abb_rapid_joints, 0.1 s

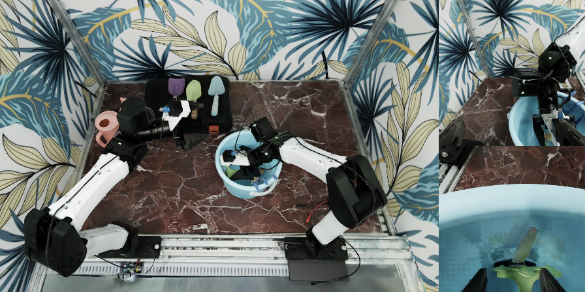R joints 31 92 57 -33 -43 -64, 232 -31 117, -12 73 -68, 98 21 4, 52. L joints -22 69 53 9 52 18, 283 52 341, 28 -96 -9, -95 -26 -19, 92. Camera -141 -10 940, 50 2 -87, 1 -100 -2
T_ROB_R: MoveAbsJ [31.4,91.8,57.0,-32.6,-42.6,-63.6], vmax, fine, tool0;
T_ROB_R: g_MoveTo 52.0;
T_ROB_L: MoveAbsJ [-21.7,69.0,53.5,8.9,52.5,17.6], vmax, fine, tool0;
T_ROB_L: g_MoveTo 91.9;

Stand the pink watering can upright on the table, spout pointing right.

T_ROB_R: MoveAbsJ [32.0,93.0,57.0,-32.3,-41.4,-63.3], vmax, fine, tool0;
T_ROB_L: g_MoveTo 92.9;
